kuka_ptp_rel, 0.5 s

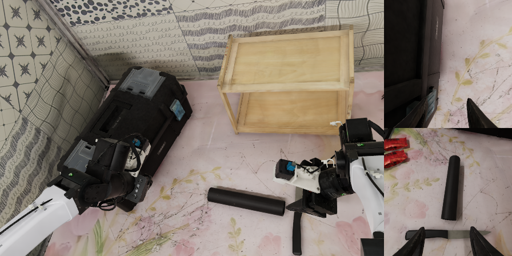R joints 7 97 67 -55 -49 -83, 297 -144 120, -1 76 -65, 100 1 -1, 60. L joints -18 76 54 -41 -13 3, 309 242 120, 47 6 -88, -26 -94 -20, 51. Camera 0 -205 866, 50 36 -79, 19 -93 -30

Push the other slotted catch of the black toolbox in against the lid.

R: PTP_REL {A1 0.13, A2 -0.04, A3 0.07, A4 -0.20, A5 -0.21, A6 0.01}
R: GRIP(59.8)
L: PTP_REL {A1 3.42, A2 0.23, A3 0.55, A4 -0.13, A5 3.75, A6 2.04}
L: GRIP(50.4)
